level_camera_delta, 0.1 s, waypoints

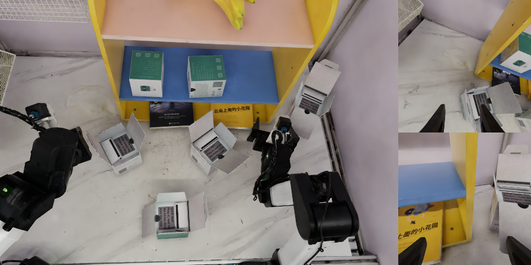R 296 848 435, 20 19 96, 98 2 -20, 94. L -245 675 303, -12 57 81, 93 -21 29, 36. Camera 950, 7 90 43, 100 -8 0

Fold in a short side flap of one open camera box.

L538490489477488493484
